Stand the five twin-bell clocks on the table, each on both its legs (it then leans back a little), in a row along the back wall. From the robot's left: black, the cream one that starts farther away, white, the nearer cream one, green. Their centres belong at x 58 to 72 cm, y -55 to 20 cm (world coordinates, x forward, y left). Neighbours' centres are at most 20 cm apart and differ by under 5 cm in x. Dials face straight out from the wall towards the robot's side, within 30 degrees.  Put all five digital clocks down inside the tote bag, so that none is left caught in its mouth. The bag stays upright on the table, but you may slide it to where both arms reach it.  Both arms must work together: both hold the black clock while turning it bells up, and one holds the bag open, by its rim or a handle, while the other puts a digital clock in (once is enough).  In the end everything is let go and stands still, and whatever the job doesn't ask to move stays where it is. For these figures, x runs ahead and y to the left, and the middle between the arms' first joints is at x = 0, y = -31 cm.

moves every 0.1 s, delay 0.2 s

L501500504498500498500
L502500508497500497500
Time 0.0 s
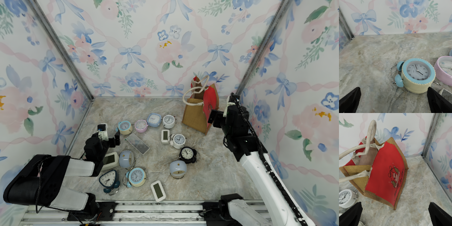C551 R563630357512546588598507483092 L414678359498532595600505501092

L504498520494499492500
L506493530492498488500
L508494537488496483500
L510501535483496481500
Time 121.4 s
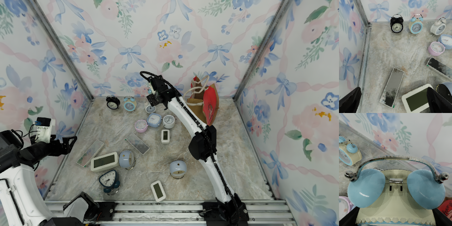C551 R482649406478567571586479547082 L386637327506561579600500492092

R508476540516510521490
R504494535514508518490
R501507530512506515490
R497496523512504513490
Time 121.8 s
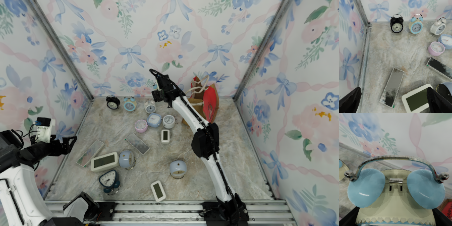C551 R488651415479561576592487536082 L386637327506561579600500492092

R498489522514504514490
R500489523515505514490
R502494522514505513490
R504494521513505513490
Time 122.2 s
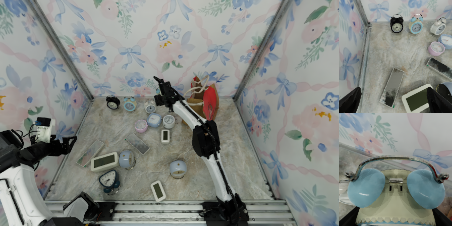C551 R490665418480562576594491533082 L386637327506561579600500492092

R503493522514505513490
R501495521513504512490
R499501518510503509490
R497503517509502508490
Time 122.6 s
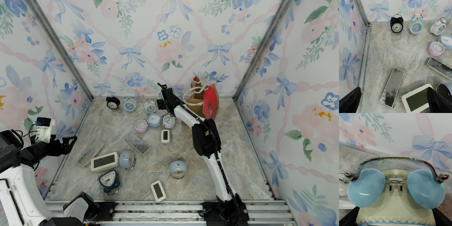C551 R493675419481562576596495529082 L386637327506561579600500492092

R495501515508502507490
R495500514508502506490
R495496514508502506490
R495492514508502506490
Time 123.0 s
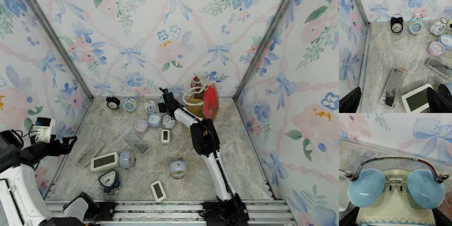C551 R494685420481563575596496528082 L386637327506561579600500492092

R495489514508502506490
R495485514509502506490
R496488513508501506490
R496491512507501505490
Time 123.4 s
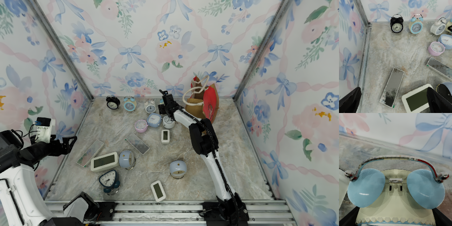C551 R494688420482564574596496527082 L386637327506561579600500492092

R496494511506501505490
R497496511506501504490
R497498510505501504490
R498500509505502503490
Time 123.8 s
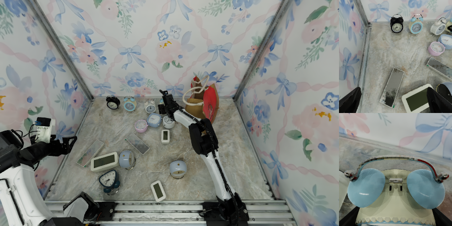C551 R494688421481563575596496527082 L386637327506561579600500492092

R498500509504501503490
R498500508504501503490
R498500508504501503490
R498500508504501503490
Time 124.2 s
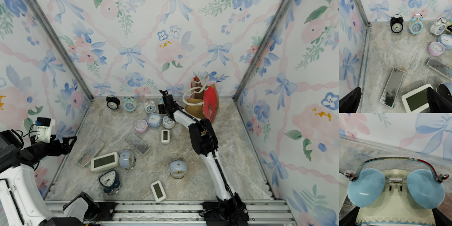C551 R494688421481562576596497527082 L386637327506561579600500492092

R498500507504501503490
R499500507503501503490
R499500506503501502490
R500500504
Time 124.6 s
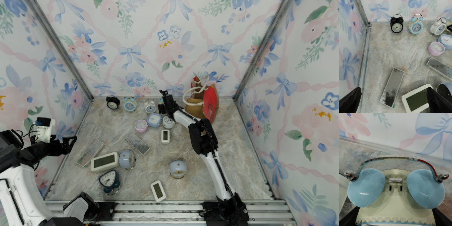C551 R493688422480561577596497527082 L386637327506561579600500492092

R500500503
hold
hold
hold
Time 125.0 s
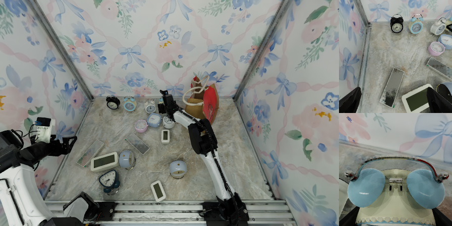C551 R493688423480559578596498526082 L386637327506561579600500492092

hold
hold
R501500499500500500514
R501500499500500500510
R501499499500500500509
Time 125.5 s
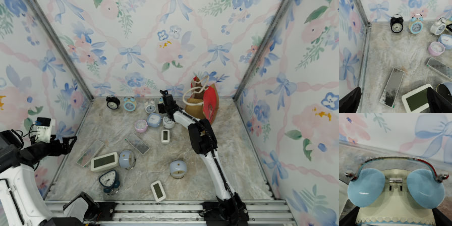C551 R493688423480559578596499526082 L386637327506561579600500492092

R500497500
R499491500
R499487501502500501500
R498477501504500502500
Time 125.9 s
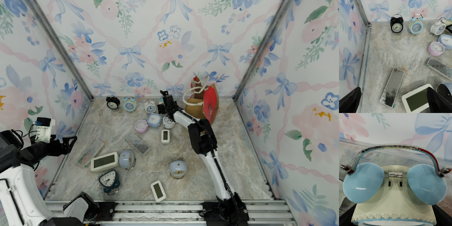C551 R493690423480560577597498526091 L386637327506561579600500492092

R498467502505500503500
R498453502508500504500
R498439503510500505500
R498423502512500506500
R497424503512500506500
R498417502513500507500
R500416499513500507500
R501414496514500507500
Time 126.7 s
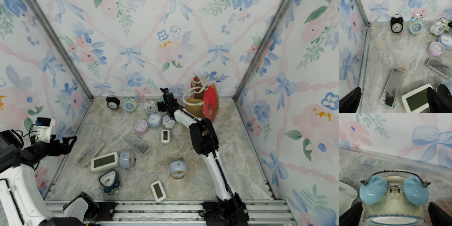C551 R493682423479556580597499526091 L386637327506561579600500492092

R501427495512500506500
R503425490511500506500
R505423485511500506500
R506415484513500506460
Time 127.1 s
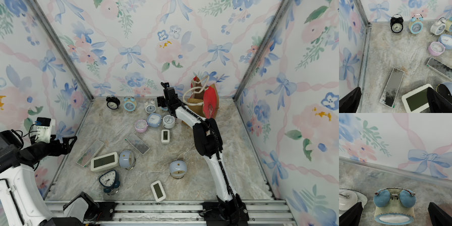C551 R494668423477551583597501526091 L386637327506561579600500492092

R504423488513500506460
R502416490514500506460
R500412494516501507460
R499426496513501506460
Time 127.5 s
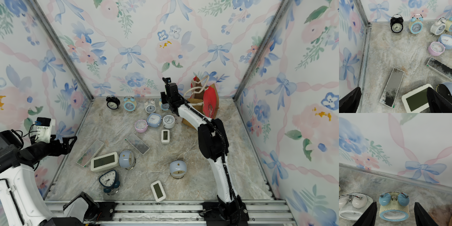C551 R495655420476545586597502526048 L386637327506561579600500492092

R499412498516501507476
R500422497514501507495
R501409495517501508500
R501425493514501506500
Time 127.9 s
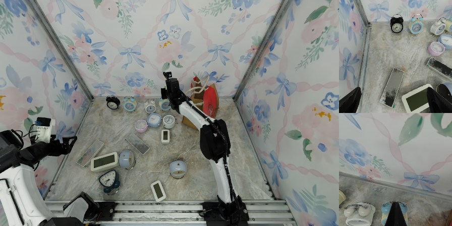C551 R495643421476538589597503525000 L386637327506561579600500492092

R502411491516501507500
R502422490514501506500
R503408487516501508500
R503424486514501506500
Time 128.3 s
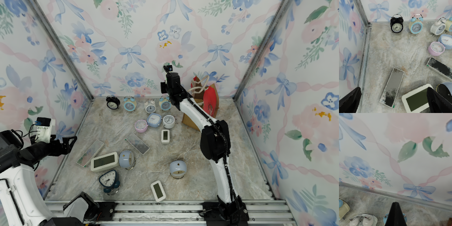C551 R495632423476530592597504524000 L386637327506561579600500492092

R503412483516501507500
R502426484513500506500
R504413480516501507500
R502429480513500506500
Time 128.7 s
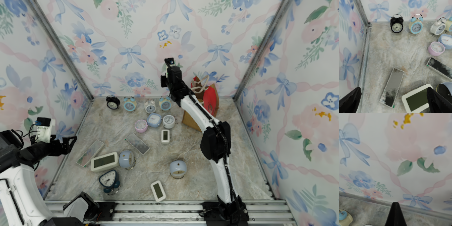C551 R496619423477522595597506523000 L386637327506561579600500492092

R504423477514501506500
R506427471511503506500
R506431472511502506500
R508438468509504506500
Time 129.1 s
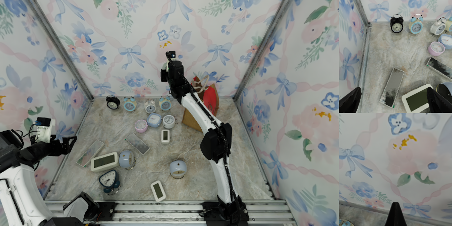C551 R497608422478515596597507522000 L386637327506561579600500492092

R513455461504508505500
R518471455499513504500
R522484450496515503500
R524488450496516503500
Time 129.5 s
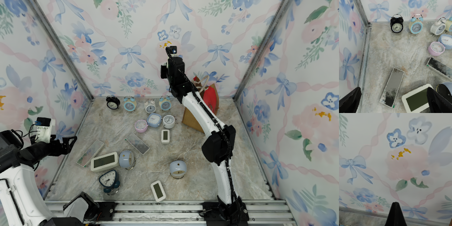C551 R499601417483513598598508516000 L386637327506561579600500492092

R526491454496516502500
R529492456498516502500
R530493455499515502500
R530495453499515501500
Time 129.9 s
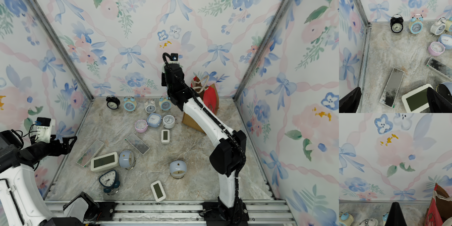C551 R504606404497522597600505502000 L386637327506561579600500492092

R523486463501512502500
R523485463502511502500
R526490462502512501500
R529498456501513500500
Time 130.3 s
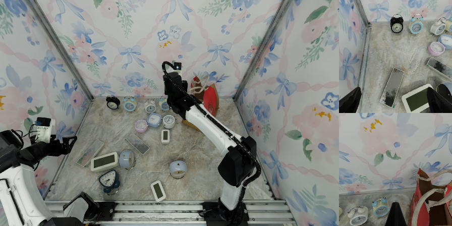C551 R510611394510528595599501489000 L386637327506561579600500492092

R523490464503510501500
R521494468504509502500
R520501470505509502500
R520507470505509501500
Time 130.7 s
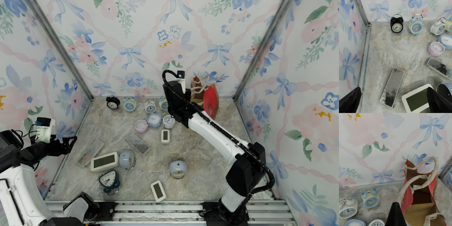C551 R516617385521531593598495480000 L386637327506561579600500492092

R514510476506507503500
R511510482509506505500
R509512485510505506500
R506499488510504507500
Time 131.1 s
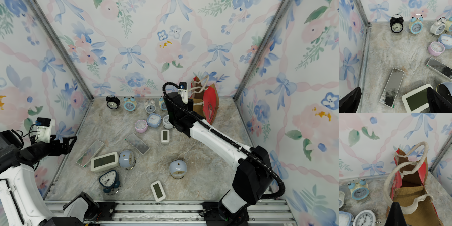C551 R521628378529533590596488474000 L386637327506561579600500492092

R505497490511503508500
R506498491512503509500
R508508490511503507500
R510506496510503507500
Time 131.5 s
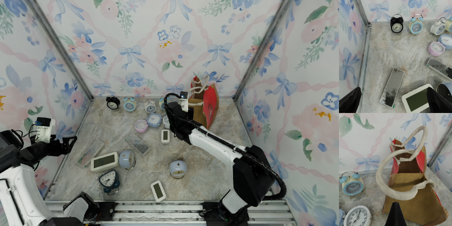C551 R524639375532532589595488471000 L386637327506561579600500492092

R510496502511503507500
R510491506511502507500
R508489505509502506500
R507491507506501504500
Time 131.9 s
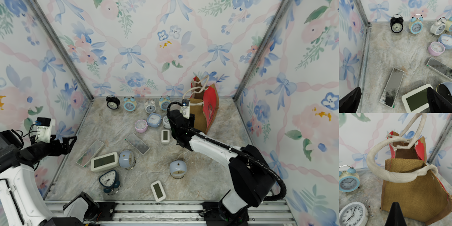C551 R526646374533530590595491469000 L386637327506561579600500492092

R504490508505499504500
R503492509504499503500
R502492509504499503500
R501492509504498502500
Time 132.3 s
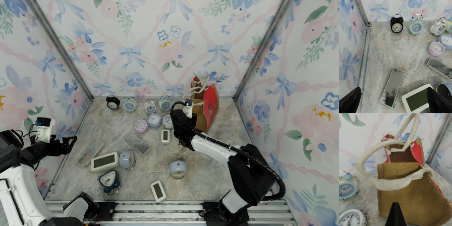C551 R529646376534528590594494466000 L386637327506561579600500492092

R501491509504498502500
R502489509504498503500
R500488507504498503500
R498487504504498503500
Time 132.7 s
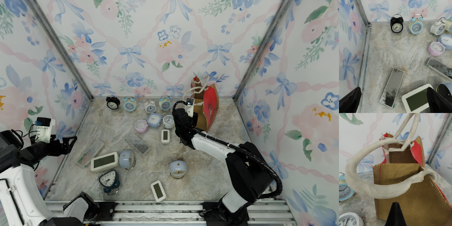C551 R531648378534528590594493466000 L386637327506561579600500492092

R496486503504498503500
R496486502505499503500
R496486502505499503500
R496486502505499503500
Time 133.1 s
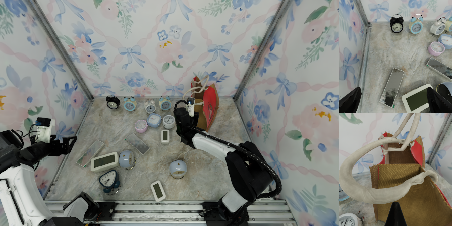C551 R532649379534529590594494467000 L386637327506561579600500492092

R497487502504499502500
R497489501503499502500
R498490501
R499492500
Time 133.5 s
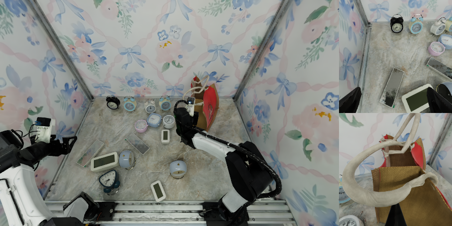C551 R531647379533527590594495467000 L386637327506561579600500492092

R500494500
R500496499
R500496499
R501496499
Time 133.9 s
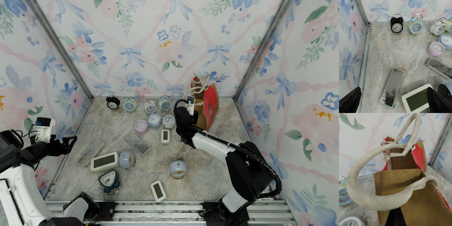C551 R531646380532527591594497467000 L386637327506561579600500492092

R501496499
R501497499
R500498499
hold
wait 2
